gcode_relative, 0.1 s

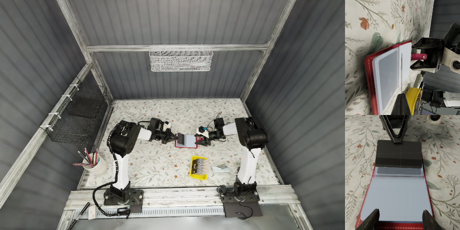R 341 -125 22, 8 88 -47, 100 -8 1, 53. L 340 14 46, 3 -90 -43, 0 -43 90, 0. Camera -148 42 876, 64 -1 -77, -2 -100 -1

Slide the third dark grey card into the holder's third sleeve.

T1 G91 G1 X0.0 Y0.0 Z0.0 A-0.3 B0.0 C0.0 S52.4
T2 G91 G1 X0.3 Y-0.1 Z0.1 A0.2 B-0.1 C0.1 S0.0
